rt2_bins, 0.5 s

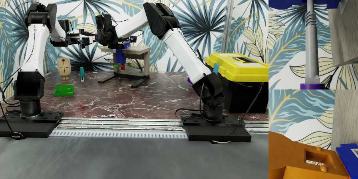R 493 36 242, 92 -37 -9, -8 4 -100, 23. L 562 187 236, 40 -91 0, 0 0 -100, 26. Camera -658 -73 354, 95 4 -32, 4 -100 0

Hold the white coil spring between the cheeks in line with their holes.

0 127 128 128 128 128 128 255 128 128 128 128 128 128 255
